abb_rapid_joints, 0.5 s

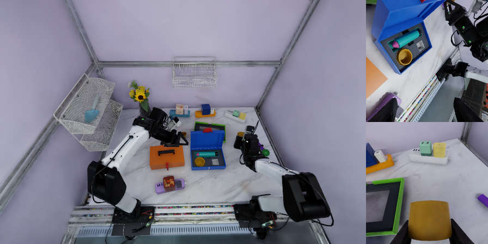R joints 6 75 28 19 14 14, 373 -303 116, 87 -16 -47, -23 -97 -10, 45. L joints -22 90 83 -61 47 -11, 267 61 233, -4 -77 -64, -34 -59 73, 70. Camera -128 63 874, 64 -1 -77, -2 -100 0
T_ROB_R: MoveAbsJ [6.2,75.5,28.1,18.9,14.4,14.2], vmax, fine, tool0;
T_ROB_R: g_MoveTo 45.4;
T_ROB_L: MoveAbsJ [-21.7,90.2,83.0,-61.5,46.8,-11.2], vmax, fine, tool0;
T_ROB_L: g_MoveTo 70.0;

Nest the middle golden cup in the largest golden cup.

T_ROB_R: MoveAbsJ [10.2,39.4,12.8,14.7,-13.2,0.2], vmax, fine, tool0;
T_ROB_R: g_MoveTo 30.8;
T_ROB_L: MoveAbsJ [-21.7,91.1,84.5,-61.5,47.7,-10.6], vmax, fine, tool0;
T_ROB_L: g_MoveTo 70.8;
